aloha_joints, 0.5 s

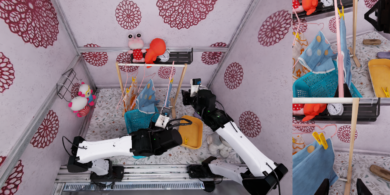R joints 26 65 69 -22 16 9, 350 -175 378, 94 16 -29, 16 -99 -5, 40. L joints -83 84 87 -49 -61 -34, 184 -18 362, 91 -24 -33, -29 -95 -12, 3. Camera -129 63 896, 64 0 -76, -1 -100 0
[-1.448, 1.460, 1.526, -0.851, -1.060, -0.595, 0.04, 0.458, 1.134, 1.205, -0.390, 0.278, 0.156, 0.43]

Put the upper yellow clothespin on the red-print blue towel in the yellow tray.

[-1.448, 1.460, 1.526, -0.851, -1.060, -0.595, 0.00, 0.600, 1.293, 1.301, -0.237, 0.437, 0.211, 0.50]
